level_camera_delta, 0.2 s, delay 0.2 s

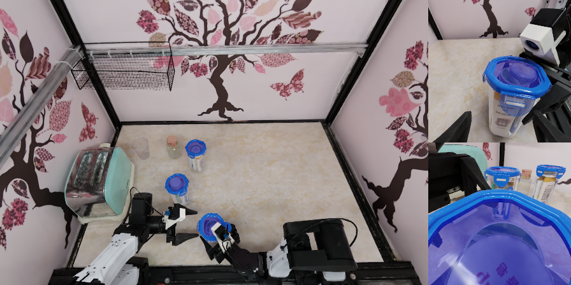R -19 788 262, -67 19 72, 73 -4 68, 76. L -76 749 272, 97 22 10, 9 5 -99, 72. Camera 875, -1 77 64, 100 1 0

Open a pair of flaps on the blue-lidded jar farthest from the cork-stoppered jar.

R507493509501507504488 L503493504503501501500
